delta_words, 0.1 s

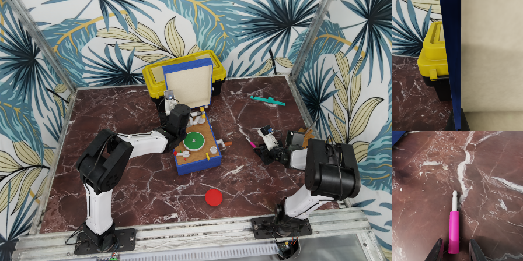R 253 866 474, -47 65 59, 83 10 55, 31. L -118 734 603, -25 27 93, 97 0 26, 4. Camera 882, -1 84 55, 100 1 0

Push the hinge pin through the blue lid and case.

R left 3 up 2 away 4 tipaway 1 open 1 L right 0 close 4
